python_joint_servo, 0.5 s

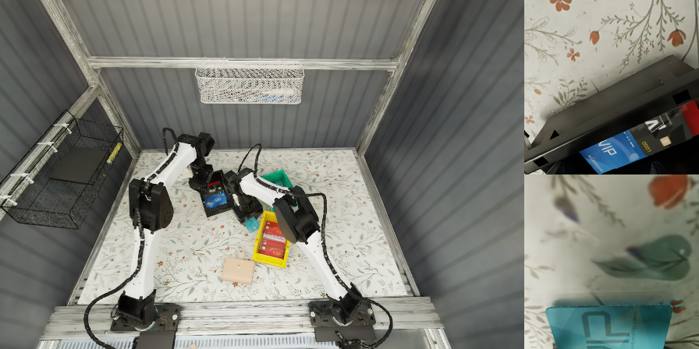R joints 40 141 118 -73 0 10, 338 -11 14, -9 -7 -99, 51 -86 1, 53. L joints -17 137 130 -83 -1 -97, 446 172 99, 1 3 -100, 99 -17 0, 54. Camera -131 -49 871, 64 -2 -77, -2 -100 0
right.servo_j([0.701, 2.467, 2.063, -1.279, -0.002, 0.168])
right.gripper.move(0.053)
left.servo_j([-0.290, 2.393, 2.274, -1.445, -0.019, -1.701])
left.gripper.move(0.054)

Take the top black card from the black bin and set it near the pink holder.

right.servo_j([0.704, 2.473, 2.050, -1.158, 0.012, 0.144])
right.gripper.move(0.052)
left.servo_j([-0.299, 2.262, 2.088, -1.351, -0.036, -1.219])
left.gripper.move(0.041)
